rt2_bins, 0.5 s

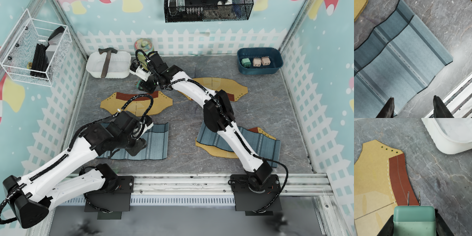R 450 186 110, 29 67 -69, 92 -39 2, 40. L 142 166 133, 30 -30 -91, -70 -71 0, 42. Camera -169 4 902, 48 1 -88, -1 -100 -2

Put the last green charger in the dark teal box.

0 194 45 144 148 110 79 217 128 128 128 128 128 128 145
